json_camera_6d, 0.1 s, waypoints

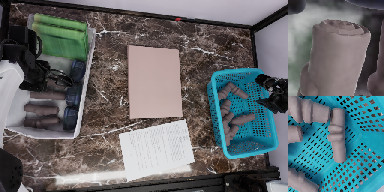R 475 -3 673, -20 -6 98, 63 -78 8, 65. L -368 -53 619, -27 15 95, -11 98 -18, 41. Camera 702, 22 -13 -97
{"right": {"position": [0.475, -0.003, 0.673], "rotation": [-0.755, -0.627, -0.192, 0.625, -0.777, 0.076], "gripper": 0.065}, "left": {"position": [-0.368, -0.053, 0.619], "rotation": [0.958, 0.148, 0.245, -0.105, 0.978, -0.179], "gripper": 0.041}}

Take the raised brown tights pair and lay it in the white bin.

{"right": {"position": [0.473, -0.005, 0.672], "rotation": [-0.754, -0.626, -0.200, 0.625, -0.777, 0.075], "gripper": 0.066}, "left": {"position": [-0.367, -0.058, 0.619], "rotation": [0.957, 0.148, 0.250, -0.108, 0.980, -0.165], "gripper": 0.000}}
